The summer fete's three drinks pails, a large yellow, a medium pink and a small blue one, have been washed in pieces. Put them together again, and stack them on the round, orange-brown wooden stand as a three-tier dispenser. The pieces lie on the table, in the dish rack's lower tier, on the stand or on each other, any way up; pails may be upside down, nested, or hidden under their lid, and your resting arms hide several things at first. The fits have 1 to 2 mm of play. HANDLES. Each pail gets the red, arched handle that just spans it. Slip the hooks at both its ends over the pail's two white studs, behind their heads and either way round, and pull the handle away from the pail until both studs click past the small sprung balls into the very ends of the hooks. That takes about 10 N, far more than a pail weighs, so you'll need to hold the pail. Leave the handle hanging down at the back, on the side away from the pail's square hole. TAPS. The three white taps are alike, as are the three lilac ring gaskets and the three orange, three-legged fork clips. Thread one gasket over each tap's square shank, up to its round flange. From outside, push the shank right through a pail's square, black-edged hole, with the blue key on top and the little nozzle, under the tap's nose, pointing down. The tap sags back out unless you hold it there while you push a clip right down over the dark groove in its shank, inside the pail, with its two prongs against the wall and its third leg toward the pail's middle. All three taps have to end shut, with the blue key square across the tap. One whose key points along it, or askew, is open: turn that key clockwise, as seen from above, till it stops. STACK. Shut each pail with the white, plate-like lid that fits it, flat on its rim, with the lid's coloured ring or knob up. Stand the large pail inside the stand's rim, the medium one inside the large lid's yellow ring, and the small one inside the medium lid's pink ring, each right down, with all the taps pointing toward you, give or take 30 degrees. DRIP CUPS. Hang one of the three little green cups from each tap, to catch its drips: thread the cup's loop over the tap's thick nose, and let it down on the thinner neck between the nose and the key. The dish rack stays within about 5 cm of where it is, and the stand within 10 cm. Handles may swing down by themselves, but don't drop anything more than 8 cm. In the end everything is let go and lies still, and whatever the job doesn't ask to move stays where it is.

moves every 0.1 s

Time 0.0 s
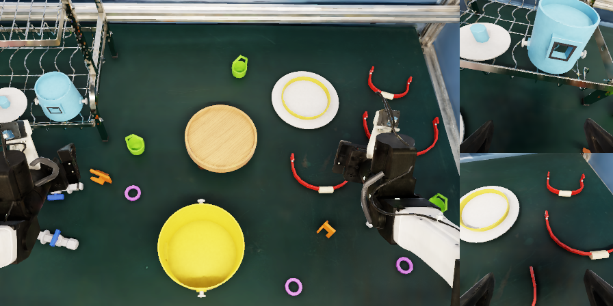C565 R579699349511562578599500486095 L418701344493553584598488516095

R500491492 L500491492
R500481484 L500482484
R498469480496499500500 L499472482497501501500
R496464479491497500500 L498469485494501502500
R493465483482495500460 L496474492484502503460
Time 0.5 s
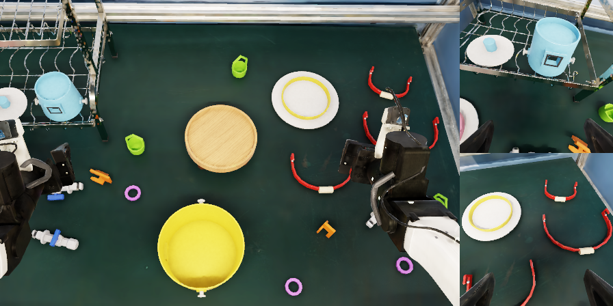C565 R579688346511563577599500486085 L419691340493554584598488516085

R490466485476493501460 L494476497477503505460
R488467476471492501460 L492475493472505505460
R487472466467491501468 L493477484469506505468
R486476452463490502478 L494480469465507504478
R485476442462490502493 L497482459463508503494
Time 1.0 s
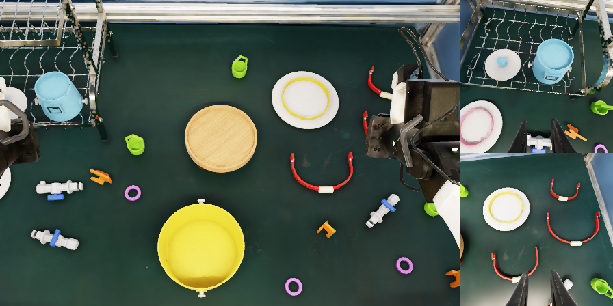C565 R576667343504580560600499494024 L415673342493572569599497513024

R487482441467491502500 L499483452466507502500
R490490446472493502500 L500487450470507501500
R493498454477494501500 L501492453474506500500
R494499464481495501500 L501494459478505499500
R495499475487496501500 L501497471484504499500
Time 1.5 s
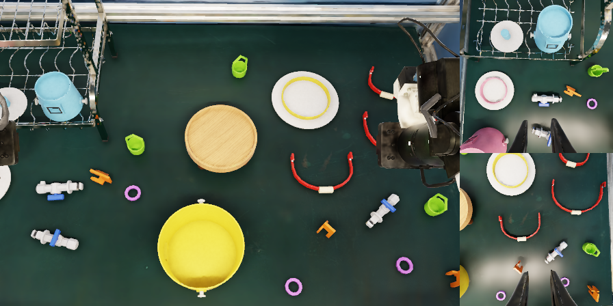C565 R574660330500592539600499501024 L415665330496588547600501507024

R495499483492497501500 L501496476487503499500
R496501488495498501500 L501495479490503499500
R497500492496498500500 L501492483492502499500
R497499494497498500500 L501491485494502499500
R497499494497498500500 L501491487494502499500
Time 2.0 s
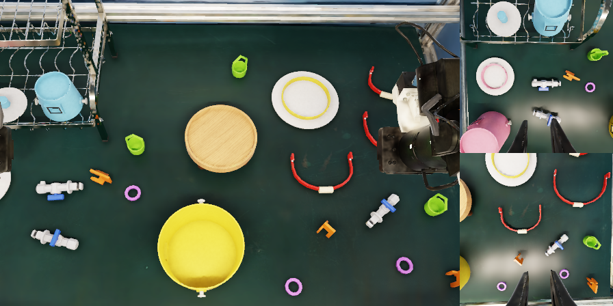C565 R574660327500594535600500501024 L416663325497592539600501505024

R497498496 L500492488495502499500
R498499498 L500493489495502499500
L500493489495501499500
L500495492496501499500
L500496494497501500500
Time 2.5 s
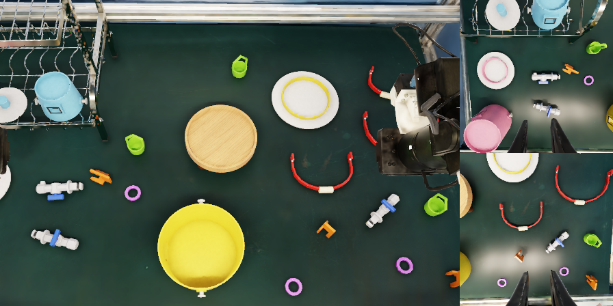C565 R573660326499594533600500503024 L416660322498594535600501504024

L500498495
L500498496
L500497498
L500497498
L500497499
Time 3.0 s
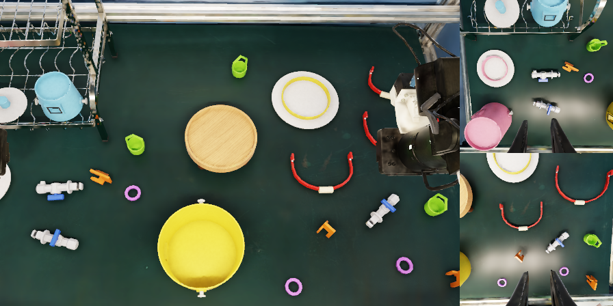C565 R573660326499594533600500503024 L416660321498594533600501504024

L499498499
L499500499
hold
hold
hold
R500508495500495502500
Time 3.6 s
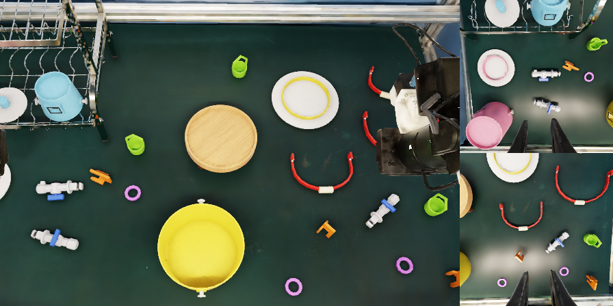C565 R573660326499594533600500503024 L416660321498594533600501503024

R500516489500490503500
R500527482501484505500
R500532477503480506500
R498532477507477506500
R494532479509474507500
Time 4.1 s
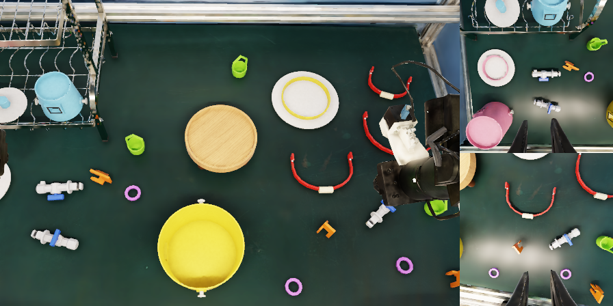C565 R574672317487594530597506523024 L416660321498594533600501503024

R491532481512473507500
R490532483513473507500
R488532483515474507500
R487531484517474506500
R486530485518476506500
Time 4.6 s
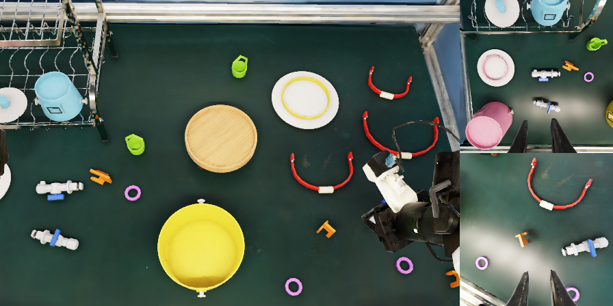C565 R572685308471590534587510548024 L416660321498594533600501503024

R486526487518478505500
R487519491516482504500
R488515494514485503500
R489513496512488503500
R491514496510490503500
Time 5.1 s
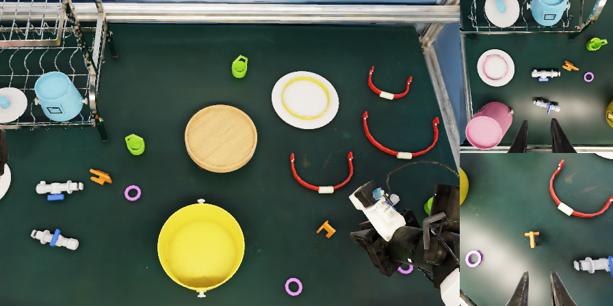C565 R568694303459582541574504567024 L416660321498594533600501503024

R492513495508492503500
R493509497507494503500
R493507498505496503500
R493508500504498503500
R493510500503498503500
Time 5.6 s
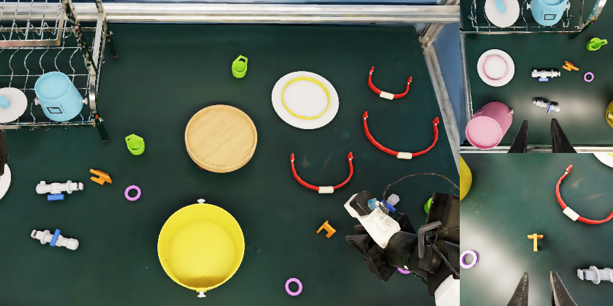C565 R567697303456579543570500571024 L416660321498594533600501503024

R492511499502499503500
R493509499502499503500
R494506498501499503500
R495504498500500503500
R495504497500500503500
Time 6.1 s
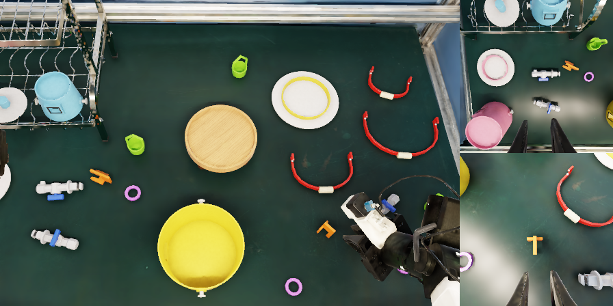C565 R566699304456578544569498572024 L416660321498594533600501503024

R495504496499500503500
R495504496499501504500
R496504496499501503500
R497502497
hold
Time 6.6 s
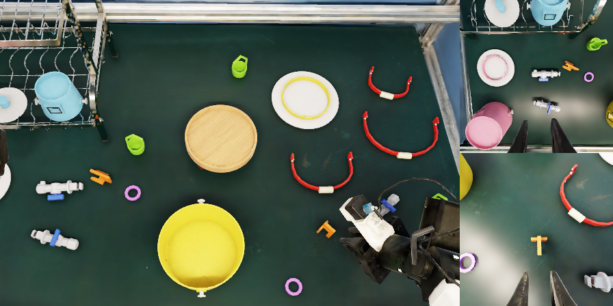C565 R565700303454577544569500572024 L416660321498594533600501503024

hold
hold
hold
R497506503
R495511505
R494513508500501499500
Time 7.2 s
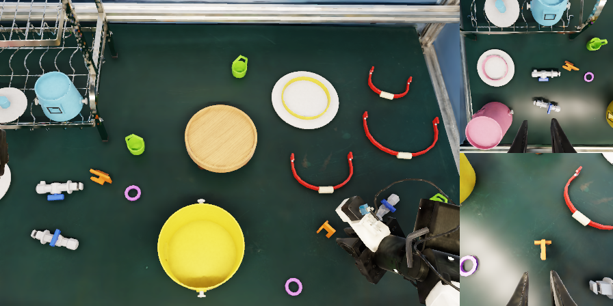C565 R563701303452576544568501573024 L416660321498594533600501503024

R496513511500502498500
R501508510500503497500
R503508511501504497500
R503508510501504497500
R502508509501503497500
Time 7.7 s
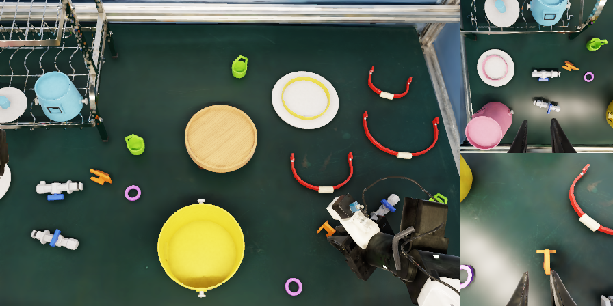C565 R560705305452576543568502573024 L416660321498594533600501503024

R502508509500503497500
R503508509501503497500
R502509508500502497500
R503508507501502496500
R504505507501502496500
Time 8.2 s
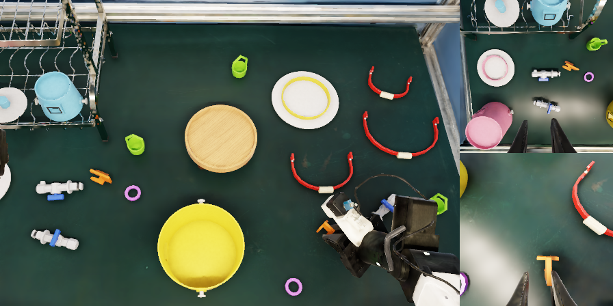C565 R558708306452576543568503573024 L416660321498594533600501503024

R505503506501502496500
R506502505501502497500
R506502503500502497500
R505502503500502497500
R505502503500502497500
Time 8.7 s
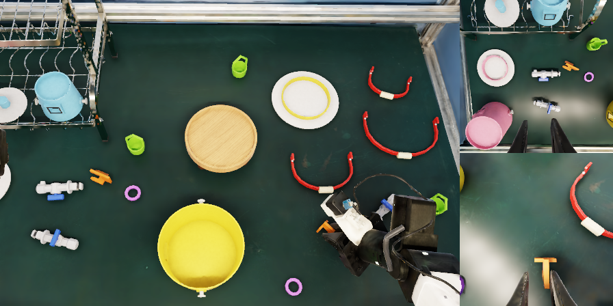C565 R559708307453577544569501572024 L416660321498594533600501503024

R505502502500502497500
R503501502
R502500501
hold
hold
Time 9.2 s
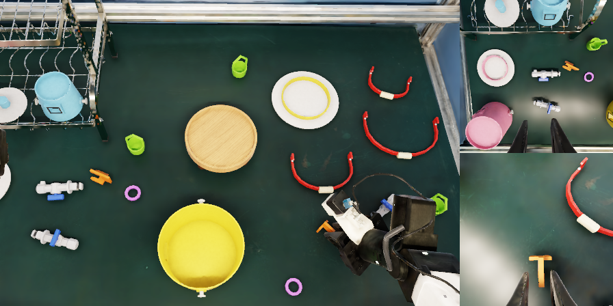C565 R560709308455578544570500571024 L416660321498594533600501503024

hold
hold
R499499500500499501476
R499499500500500501476
R499499500500500501492
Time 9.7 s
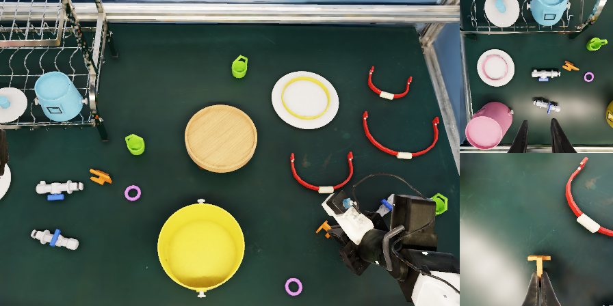C565 R560709308455578544570500571004 L416660321498594533600501503024

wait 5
R499495500
R499491500
R499480500
R500470501
R500475501
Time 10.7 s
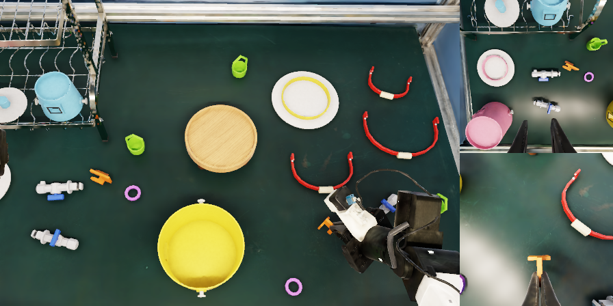C565 R560703309455577546570498571004 L416660321498594533600501503024

R499487498
R499499494497499500496
R499500495
R500499498
R500498499
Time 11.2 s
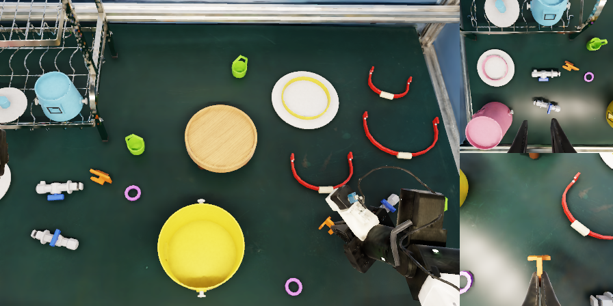C565 R560702308455578544570500571004 L416660321498594533600501503024

R500497500
R500497501
R500497502
R500498502
hold
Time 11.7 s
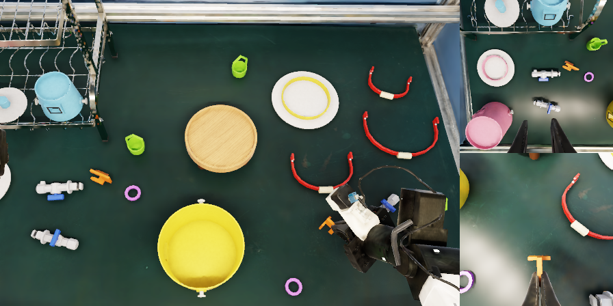C565 R560701308455578544570500571004 L416660321498594533600501503024

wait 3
R492490508500494500496
R483481515500488499496
R470471524500481499496
R463469526499478499496
R462475521498479499496
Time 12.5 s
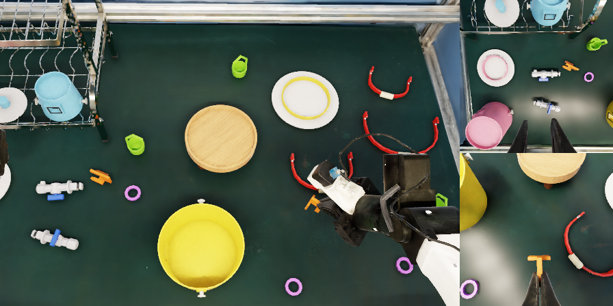C565 R550690317448578536554497584004 L416660321498594533600501503024

R464481517497480500496
R467488511496482500496
R466491509496483499496
R463492508497483499496
R462492508497483499496
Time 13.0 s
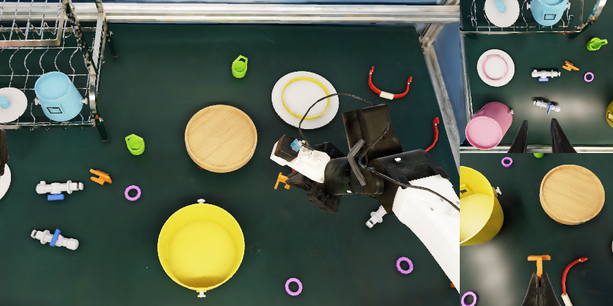C565 R534683324442578522531497595004 L416660321498594533600501503024

R461495507496483499496
R460498505496483499496
R459500503496483499496
R473502499496488500496
R473504498496489500496
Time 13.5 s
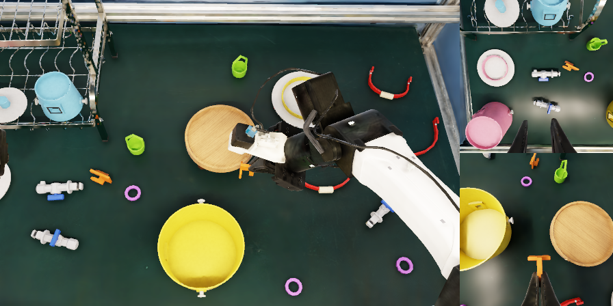C565 R518679328439579509510496599004 L416660321498594533600501503024

R469505496496488499496
R459505497496485499496
R467506496496487499496
R470508494496488499496
R469510492496488499496
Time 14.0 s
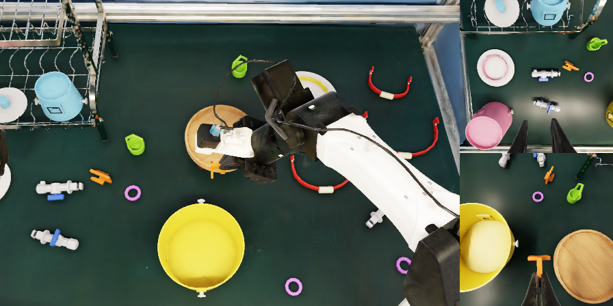C565 R505679328439579500494496600004 L416660321498594533600501503024

R461510491496485499496
R468511491496488499496
R469512489496488499496
R469514487496488498496
R462515485496486498496
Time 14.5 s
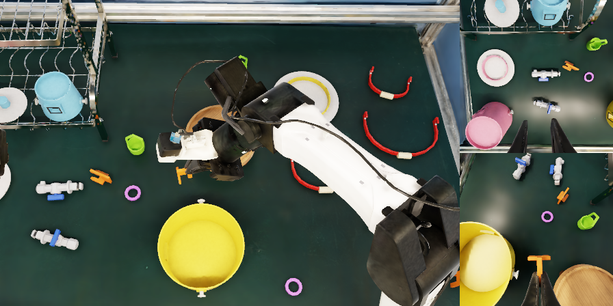C565 R488680325440579488475495597004 L416660321498594533600501503024

R470515486495489498496
R473517483495489498496
R473517482495489498496
R467519480496487498496
R472518480496489498496
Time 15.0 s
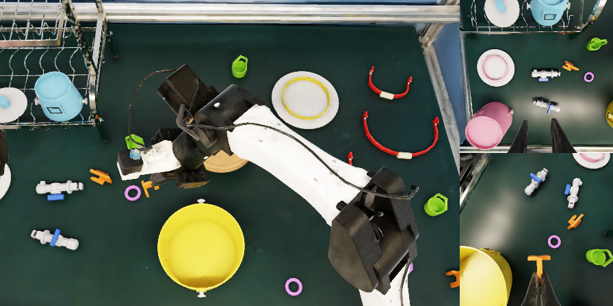C565 R475682321442579480461495592004 L416660321498594533600501503024

R475520478495489498496
R476521477495489497496
R471522476496488498496
R477522477496490497496
R479523473495489497496
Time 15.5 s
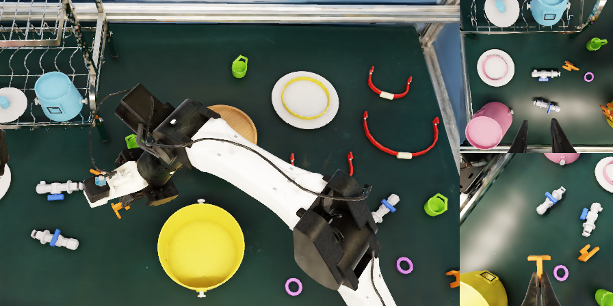C565 R462687312445579472447494585004 L416660321498594533600501503024

R479523473495489497496
R475525471495488497496
R481524474495490497496
R483526470495490496496
R485526469495490496496
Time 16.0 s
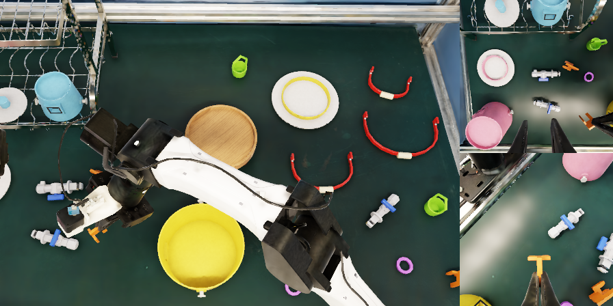C565 R451692302450579463435494575004 L416660321498594533600501503024

R481527467496489497496
R486525471496491496496
R489527470496491496496
R491526473495492496496
R492526476496492496496
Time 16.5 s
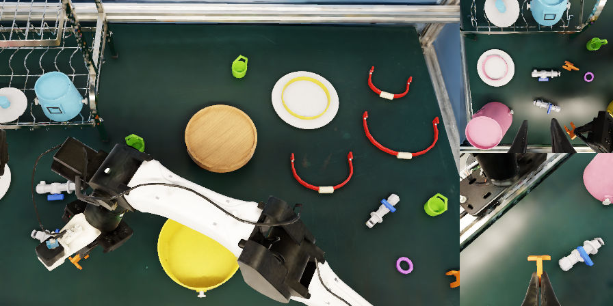C565 R443697291455578457425493566004 L416660321498594533600501503024

R496523482496494496496
R501525485496496495496
R504526490495498495496
R504527492496498496496
R504530493496499496496
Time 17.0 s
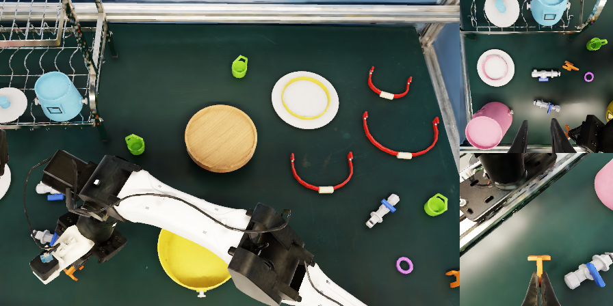C565 R441700287457579455422494563004 L416660321498594533600501503024

R505531493496499495496
R504530494496499495496
R504527495496499496496
R504527496496500496496
R505527495496500496496
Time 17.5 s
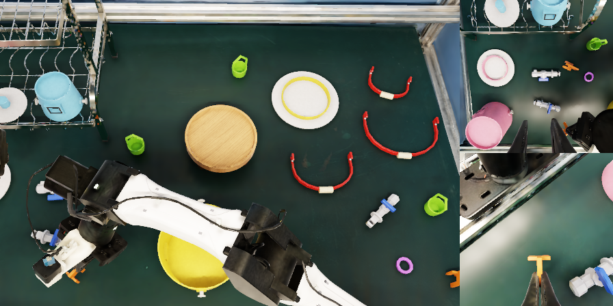C565 R441704287458579455422494562004 L416660321498594533600501503024

R505526495496500496496
R506524495496500496496
R505521495496500496496
R506520495496500496496
R506519495496500496496
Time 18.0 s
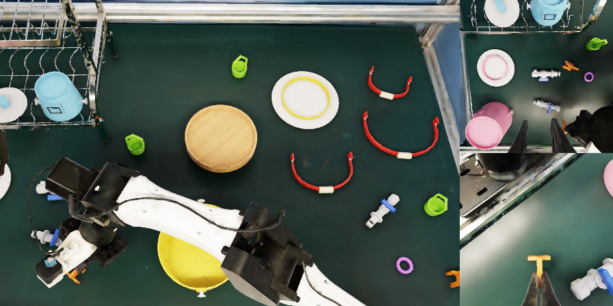C565 R441706287458579455422494562004 L416660321498594533600501503024

R507519494496500495496
R506516495496500496496
R504512497497500497496
R504509498498500497496
R504509499499500497496
